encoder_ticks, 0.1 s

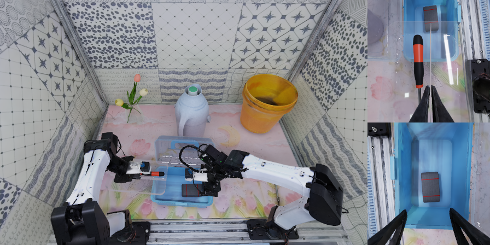R joints 54 85 59 -45 -12 -31, 156 -18 108, -1 39 -92, 100 -4 -2, 73. L joints 8 70 55 -77 26 104, 182 258 142, 1 -46 -89, -99 9 -6, 2. Camera -133 69 885, 63 -1 -77, -1 -100 0
2661,3011,2724,1533,1914,1700,73,2134,2839,2674,1171,2344,3236,2

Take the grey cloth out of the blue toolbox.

2678,3040,2760,1547,1936,1718,75,2165,2858,2679,1129,2359,3278,0
